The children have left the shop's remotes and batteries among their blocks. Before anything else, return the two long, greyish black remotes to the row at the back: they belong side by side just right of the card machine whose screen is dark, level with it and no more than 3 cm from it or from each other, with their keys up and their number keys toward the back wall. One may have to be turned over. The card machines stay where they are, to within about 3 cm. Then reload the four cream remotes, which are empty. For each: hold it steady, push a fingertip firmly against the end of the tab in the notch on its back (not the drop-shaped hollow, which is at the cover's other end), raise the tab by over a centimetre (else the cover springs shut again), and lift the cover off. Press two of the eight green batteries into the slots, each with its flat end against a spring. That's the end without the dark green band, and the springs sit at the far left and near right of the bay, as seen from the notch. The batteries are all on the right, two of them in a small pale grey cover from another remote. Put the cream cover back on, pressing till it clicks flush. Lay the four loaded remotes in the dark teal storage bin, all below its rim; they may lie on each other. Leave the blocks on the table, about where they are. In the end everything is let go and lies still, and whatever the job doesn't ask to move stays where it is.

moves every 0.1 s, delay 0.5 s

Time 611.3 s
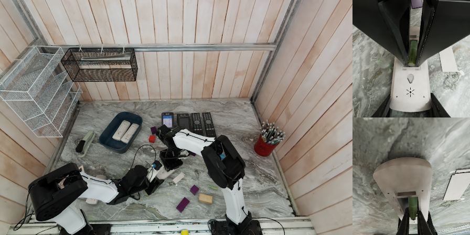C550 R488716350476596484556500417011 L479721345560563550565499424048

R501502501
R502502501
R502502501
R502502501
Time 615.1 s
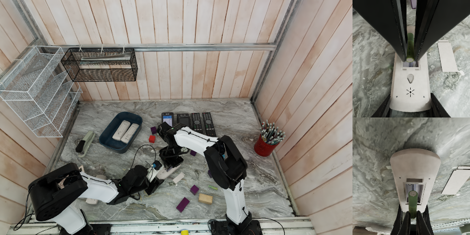C550 R487712351474595483565505424009 L479721345560563550565499424048

R502509497497501499500
R502512497497501498500
R502513498496500498500
R502514497496500498500
R503514497496500498500
R503512497496500498500
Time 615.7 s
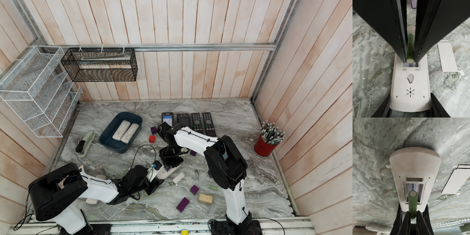C550 R487712350473595482565504424009 L479721345560563550565499424048

R502511498497500498500
R502511498497500498500
R504510499497500498500
R507510500498500498500
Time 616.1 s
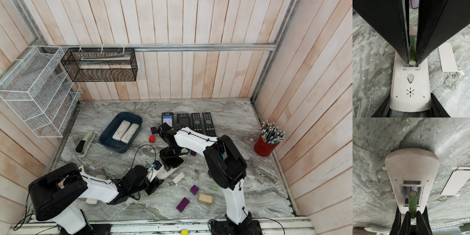C550 R488713350473594481565503424009 L479721345560563550565499424048

R507508500
R505506500
R503505500
R503505500
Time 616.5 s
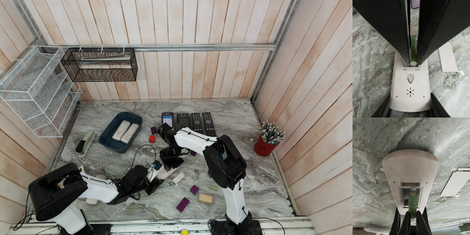C550 R488714350473594480565503424009 L479721345560563550565499424048

R503505500
R503505500
R503504500
R503504500
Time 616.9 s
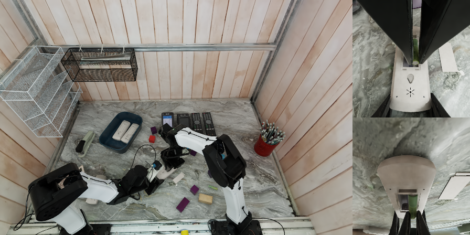C550 R489715350473594479565502424009 L479721345560563550565499424048

R502504500
R502503500
R502502500
R502501500
R502501500
R502501500
R502501500
R502501500
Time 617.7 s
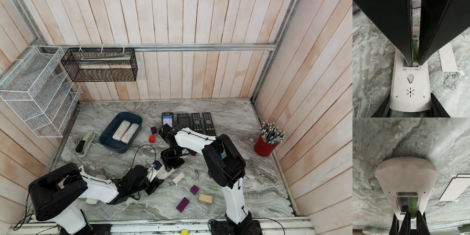C550 R489716350473594478565501424009 L479721345560563550565499424048

R502501500
R502501500
R502501500
R502501500
R502501500499501499504
R502501500
R502501500
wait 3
R499501496505500494500
R499501494510499489500
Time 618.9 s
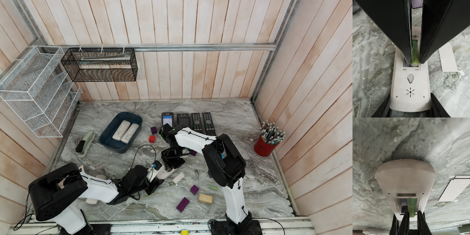C550 R489716350474594478565501424012 L479721345560563550565499424048

R501501496510500489500
R502501496507500492500
R502492496503501496500
R502482496
R501482497
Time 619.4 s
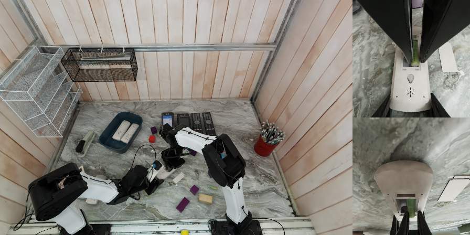C550 R489716350475595479564500423012 L479721345560563550565499424048

R501483497
R496486500502500503500
R491488505504500506500
R488490508505500508500
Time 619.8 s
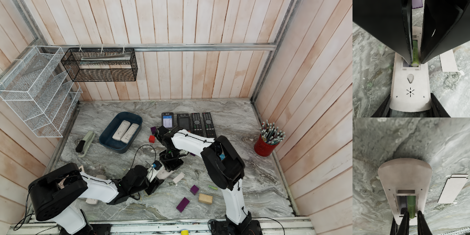C550 R489716350483597486565500424012 L479721345560563550565499424048

R488490508505500508500
R488490507505499508500
R489489505504499507500
R489489504504499507500
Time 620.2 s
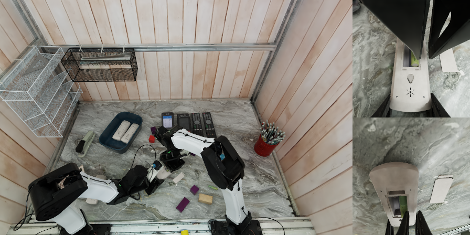C550 R492715349488598485564496424012 L479721345560563550565499424048

R489489504503499507500
R489489504503499507500
R490489503503499506500
R492490502502499506500
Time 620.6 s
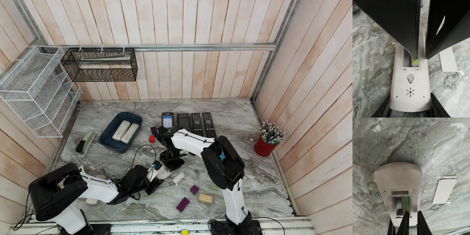C550 R491716349487598486564497424012 L479721345560563550565499424048

R494491501502500505500
R497493500501500503500
R498497498
hold
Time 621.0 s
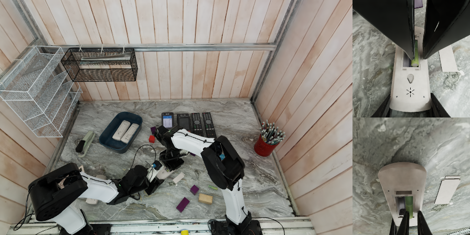C550 R491715350486598487564499424012 L479721345560563550565499424048

hold
hold
R501501500499500499495
R501501500499500499495
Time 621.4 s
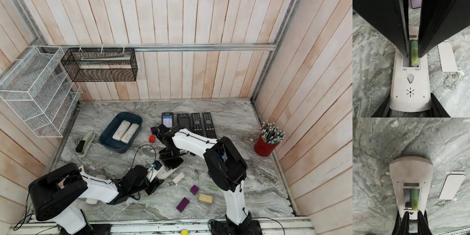C550 R489713351482598490565504424012 L479721345560563550565499424048

R501501500499500499494
R501501499500500499495
hold
hold
hold
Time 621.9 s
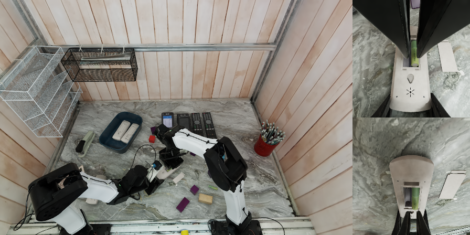C550 R489713351481598490565504424008 L479721345560563550565499424048

hold
R500504499499500500504
R500506498498500499500
R500509498497500498500
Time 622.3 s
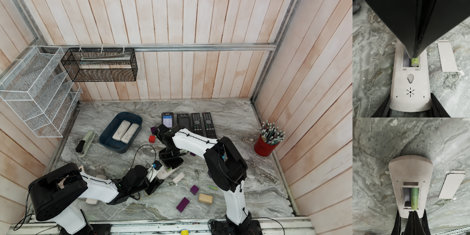C550 R489713351482598489565504424000 L479721345560563550565499424048

R500512497496499498500
R500514497496499497500
R499511498497499498500
R499507499
R498504500
R498504500
R498504500
R498504500
R499504500
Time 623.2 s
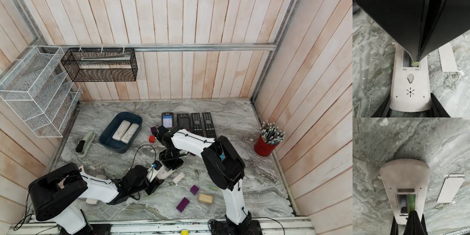C550 R490715350484598487565500424000 L479721345560563550565499424048

R499504499
R499504499
R499504499
R499504499
R500504499
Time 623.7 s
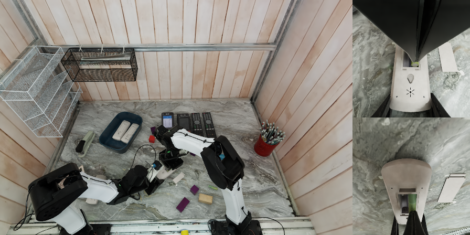C550 R489715350484598486565500424000 L479721345560563550565499424048

R500504499
R499503499
R500503499
R500503499
R500503499
R500503499
R500503499
R503508497499500498500
R505512496498500497500
R508518493497500495500
R511524491496500493500
R514529489494500491500
R517534487493500490500
R518537485492500489500
R520537485492500488500
R519534486493500489500
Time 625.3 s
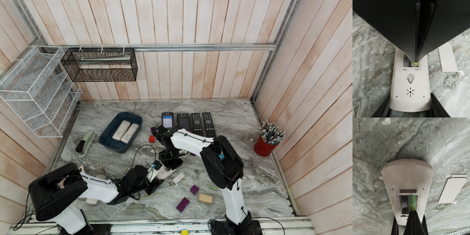C550 R489716350484598486565500424000 L479721345560563550565499424048

R518532487493500490500
R511517491497500494500
R504506496499500498500
R503485498500499500500
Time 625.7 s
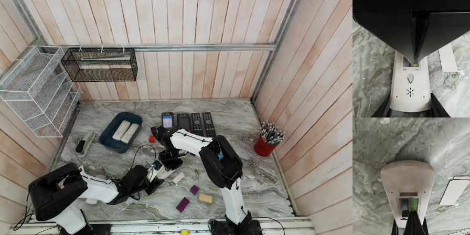C550 R489717350484598485565499424000 L479721345560563550565499424048

R503466499500497501500
R506458501501493501500
R510452504501490501500
R524459508501485500500
R537464510500481500500
R547472514500479499500
R550475515500477500500
R540479511501479500500
R540481511502478500500
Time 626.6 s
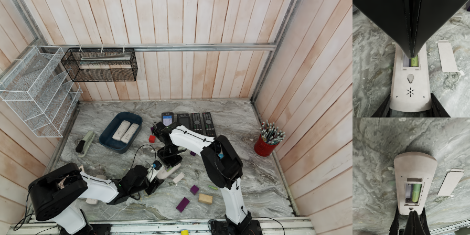C550 R489711351485598484571500430000 L479721345560563550565499424048

R543483513502477499500
R541484513502479499500
R544485516502479499500
R547487516501478498500
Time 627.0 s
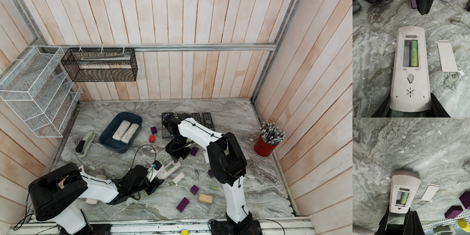C550 R500707356487597479582499443000 L479721345560563550565499424048

R543487514501479498500
R545487514501478498500
R546486514501477498500
R542486512501479498500
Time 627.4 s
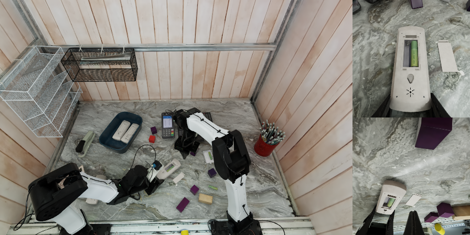C550 R511705361489597477592501460000 L479721345560563550565499424048

R543488512501477498500
R545490512500474498500
R541495511500476498500
R537499509501480498500
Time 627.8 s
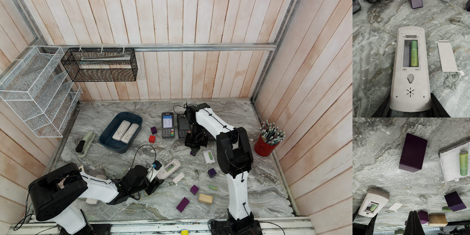C550 R522706367493597475598501478000 L479721345560563550565499424048

R527503504501485497500
R518505502501489498500
R512507501501492498500
R510506501501494498500
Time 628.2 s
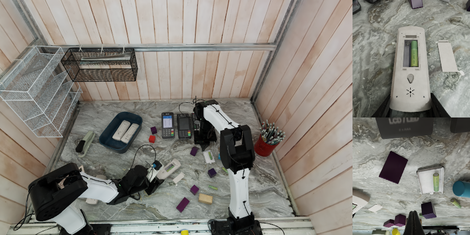C550 R534707372498597474600502499000 L479721345560563550565499424048

R510503501502496498500
R509501501502497498500
R509500501502498498500
R509499502502498498500
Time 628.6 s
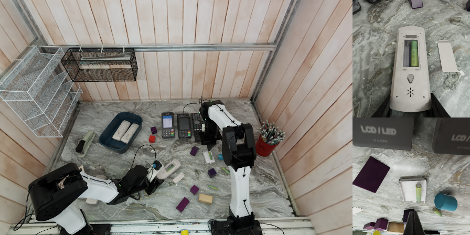C550 R540711374501596473599502513000 L479721345560563550565499424048

R510500501502498498500
R509497501502499498500
R509494500
R508492501
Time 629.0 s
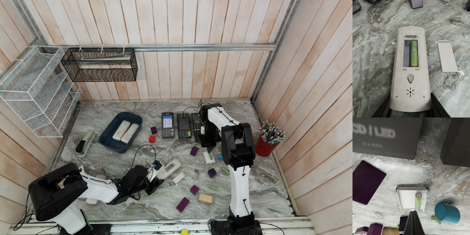C550 R541715374503596473598502518000 L479721345560563550565499424048

R508491500
R508490499
R508490499
R507490499
